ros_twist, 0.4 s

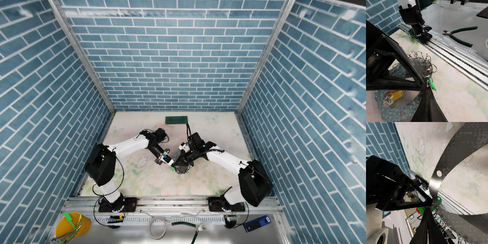R 179 -18 153, -21 80 -56, -11 -58 -80, 1. L 178 6 138, -45 -67 -59, -73 66 -18, 1. Camera -131 -50 894, 65 -1 -76, -1 -100 1

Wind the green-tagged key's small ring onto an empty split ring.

right_twist: {linear: {x: 0.000, y: 0.000, z: -0.001}, angular: {x: 0.00, y: 0.00, z: 0.00}}
right_gripper: {position: 0.000}
left_twist: {linear: {x: 0.000, y: 0.000, z: 0.000}, angular: {x: 0.00, y: 0.00, z: 0.00}}
left_gripper: {position: 0.000}
